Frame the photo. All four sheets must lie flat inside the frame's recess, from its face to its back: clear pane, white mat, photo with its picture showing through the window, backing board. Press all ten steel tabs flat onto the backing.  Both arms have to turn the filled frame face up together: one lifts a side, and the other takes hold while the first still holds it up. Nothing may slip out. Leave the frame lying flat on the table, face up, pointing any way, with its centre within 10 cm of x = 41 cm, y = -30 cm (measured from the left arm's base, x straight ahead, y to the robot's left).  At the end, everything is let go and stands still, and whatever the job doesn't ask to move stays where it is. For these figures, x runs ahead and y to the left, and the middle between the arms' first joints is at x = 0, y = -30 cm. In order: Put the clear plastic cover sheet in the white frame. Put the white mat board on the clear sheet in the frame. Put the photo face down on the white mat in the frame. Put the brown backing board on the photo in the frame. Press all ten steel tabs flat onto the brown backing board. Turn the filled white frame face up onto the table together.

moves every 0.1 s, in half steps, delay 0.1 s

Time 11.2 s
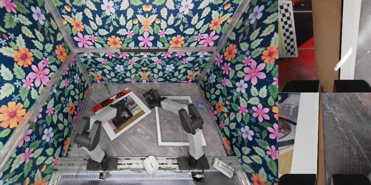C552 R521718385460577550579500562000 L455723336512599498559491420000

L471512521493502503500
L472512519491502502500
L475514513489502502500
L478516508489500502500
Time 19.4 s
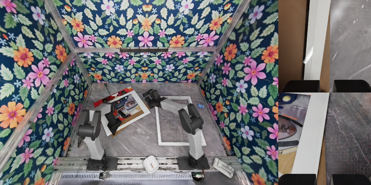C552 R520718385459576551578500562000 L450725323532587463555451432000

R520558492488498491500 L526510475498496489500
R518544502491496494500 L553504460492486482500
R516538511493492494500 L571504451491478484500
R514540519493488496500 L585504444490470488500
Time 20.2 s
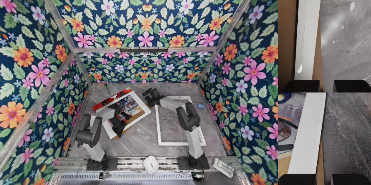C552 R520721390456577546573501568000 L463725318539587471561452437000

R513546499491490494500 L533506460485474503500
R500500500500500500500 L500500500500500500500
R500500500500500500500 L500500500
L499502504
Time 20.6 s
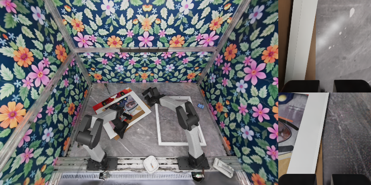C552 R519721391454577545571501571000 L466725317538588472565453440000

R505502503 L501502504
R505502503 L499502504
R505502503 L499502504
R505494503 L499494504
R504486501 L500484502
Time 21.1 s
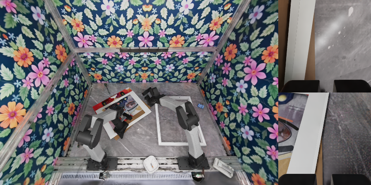C552 R519721391454577545571501571000 L466725317538588472564453439000

R502478500 L502478502
R502470502 L502474502
R477462514505506524540 L495470505520516494514
R452456525509510545540 L488464510537532489510
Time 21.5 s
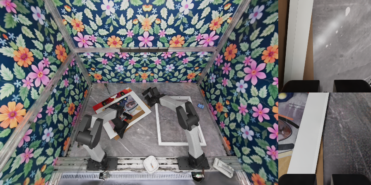C552 R519720391455577544571502570004 L466723317538588471563452439001

R448464516505510552540 L474466507553560489518
R464496486489508545526 L460480494559582492505
R487518475484506529509 L452498486559596500516
R499522477487504516500 L451504490560604504508
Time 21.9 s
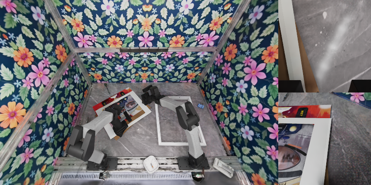C552 R511715396440561552572513568055 L463717318539591484539468414023

R508522481488502508500 L455504499562608507515
R511518484491502504500 L462504506563610509508
R511516488493502503500 L468504508563612513505
R513518486494502501500 L472506506560614517500
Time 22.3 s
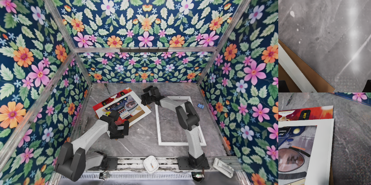C552 R510715395437559551572519567057 L458716317533594495489499401040

R513518488494502501500 L477516501541592519500
R513516488494500499500 L480526496525570519500
R512510490 L487530495511542515500
R507504495 L489530494506524511500
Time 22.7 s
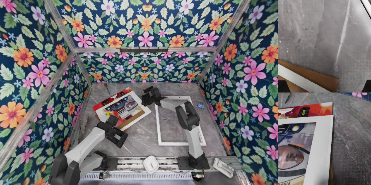C552 R510717394437560550572520566057 L456717317527596501447516417040

R503502495 L491522494503512507500
R500496498 L490520488501506506500
R500494500 L490516488
R500494500 L490516488
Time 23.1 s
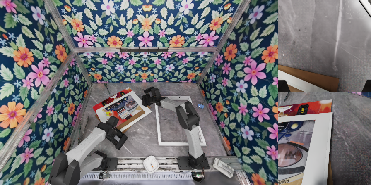C552 R511718394438561549572521566057 L455719317526597501441517421040

R500494500 L490514490
R500494500 L490514488
R500494500 L492510490
R500494502 L497504495
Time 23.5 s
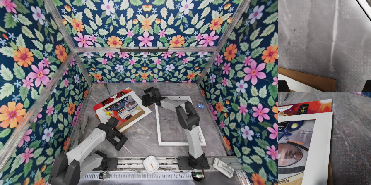C552 R511718393438561549572521566057 L454720316524597501440516422040

R500494502
R500496502
hold
hold
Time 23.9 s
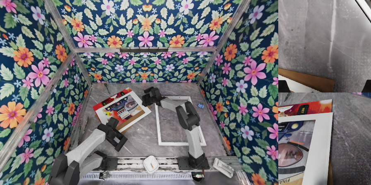C552 R511718393438561549572521566057 L454721316524597501440516422040

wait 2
R495504497 L503506496498498500500
R489510494502500502500 L505514495
R489516492 L503518495
R493522492 L501520494
R495522493 L499518494494498501500
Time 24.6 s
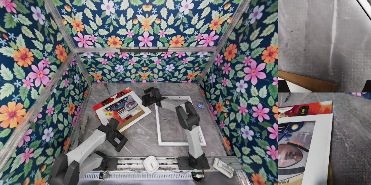C552 R511718394437560550572520566057 L455722316524597502439517422040

R495520495 L499516496493498503500
R495520495 L499510496
R495522493 L499506496
R495522493 L498504498
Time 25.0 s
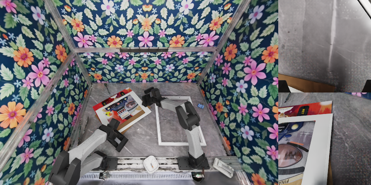C552 R511719394437559551572520566057 L455724316524597501439516422040

R495522493 L498504498
R495522493 L498504498
R495520493 L498502498
R497520493
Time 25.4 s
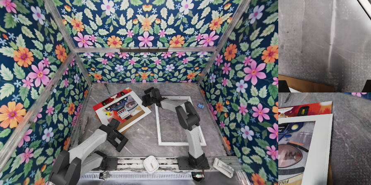C552 R511719394437559551572520566057 L455724315524597500440515422040

R497520493
R497518495
R497516495
R500516498
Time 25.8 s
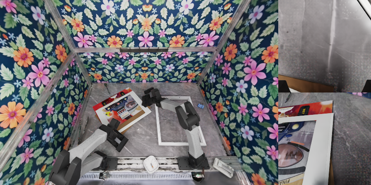C552 R511719393437559550572521566057 L455724315523597500440514421040

R502516498
R504516501
R504514501
R504508501
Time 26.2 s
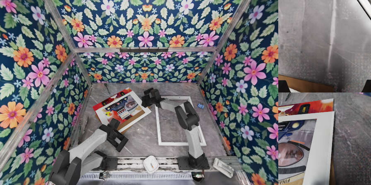C552 R510720393437559550572521566057 L455724315523597500440514421040

R504506501
R502506500
R502506500
R502506500
R502506500
R502506500
R502506500
R502506500
R502506500
R502506500
R502506500
R490516481494498499500 L507502504500502498500
R479526461488494500500 L514504509499504496500
R470528447483490503500 L521502515501504494500
R460532435481484504500 L530496521504506491500
R458528438480484506500 L534498511505510487500
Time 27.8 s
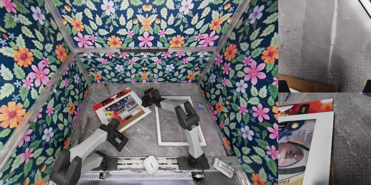C552 R510720393437559550572521566057 L455724315523597499441513421040

R455524442480482508500 L540498504502512480500
R455520450481480510500 L565498491495512473500
R454516458483476511500 L589500476488510467500
R453516462483470511500 L610496472488502467500
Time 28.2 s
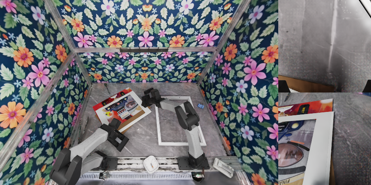C552 R510720393437559550572521566057 L456725315521598500440512421040

R452516466483466511500 L626492465488494467500
R500500500500500500500 L500500500500500500500
R500500500500500500500 L500500500500500500500
R503502495 L506500509504504493500
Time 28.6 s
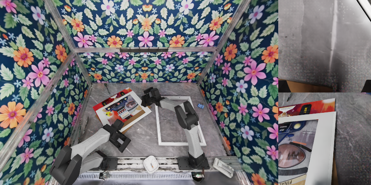C552 R509720394435559548570523567056 L457725314517599499439510421039

R504502493 L508500510504502493500
R504502493 L505500505501502494500
R504502493 L505500503
R502502492 L505500503
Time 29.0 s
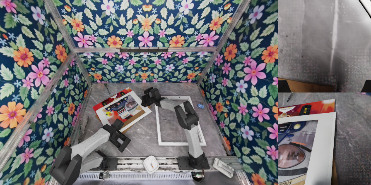C552 R509720394435559548570523567056 L457725315518598500438511422039

R505490495 L502488500
R507478497 L500476498
R507464497 L500464500
R504450499 L506452509505502495500
R488452479499506475460 L507444534511478486493
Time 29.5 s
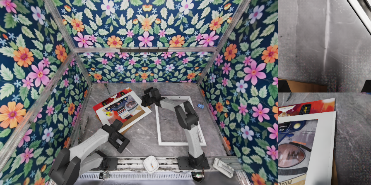C552 R510720393435560547571524567056 L455723313517599497438508422039

R471456461500510453460 L503442554514454480493
R458458455504506450460 L490454565504420478489
R452464455509500455479 L481468570492396478494
R472478486514500474500 L475480572484380476488
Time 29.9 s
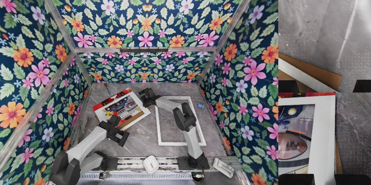C552 R507719385454578543577510563001 L454717320522597505461514409023

R495488515515504487500 L471486570481374474500
R505494524511504496500 L469486571483370472489
R504502521509502498500 L468486575484368470500
R505506517506502499500 L464486576487368467488
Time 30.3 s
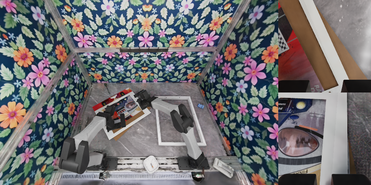C552 R503719382460579546577502563000 L447716333525596511525505403007

R506510511 L459486579487368465500
R507510508 L450486582489368463500
R507510504 L446486585489368463500
R508510502 L437490585490370461500
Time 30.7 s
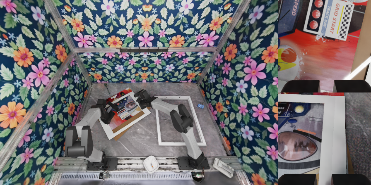C552 R503719384460578548578501563000 L437717346526594523580492441000

R510510502 L431492586492370460500
R510510502 L447502567491398465500
R508510502 L466510546490424471500
R508510502 L490516531494456480500
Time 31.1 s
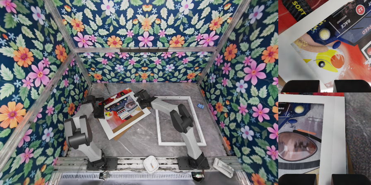C552 R503719384460578548578501563000 L425719356523592532597476499000

R510510502 L499516524500476488500
R508510502 L500512520504488493500
R508510502 L501516513503492495500
R508510500 L501518504501496496500
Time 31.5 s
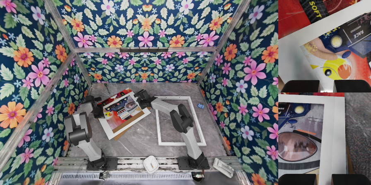C552 R503719384460578549578501563000 L424722359523591534595472511000

R508510500 L502520498
R508510500 L503516495
R508510500 L503512495
R508510500 L503512495
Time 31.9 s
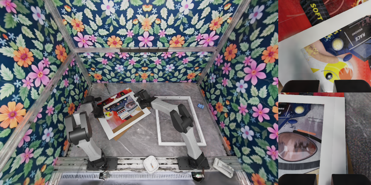C552 R503719384460578549578501563000 L423723360523591535595472512000

R508510500 L503512495
R508510500 L503512495
R508510500 L503512495
R508510500 L503512495
R508510500 L503512495
R508510500 L503512495
R508510500 L503512495
R508510500 L503512495
R508510500 L503512495
R508510500 L503512495
R519528496496502491500 L510524482490502500500
R532548492491502486500 L517536469483506503500
R539546510495506485500 L529538447476508499500
R548546526499510484500 L544542423471510494500
R543546538501512486500 L560538406469518493500
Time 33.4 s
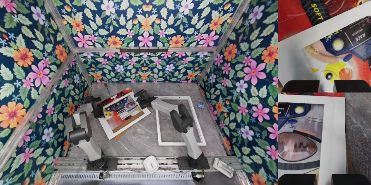C552 R503719384460578549577500563000 L423723360523591535595471512000

R539546547500512490500 L571532396471522492500
R533548546500512492500 L580530390469528492500
R500500500500500500500 L500500500500500500500
R500500500500500500500 L500500500500500500500
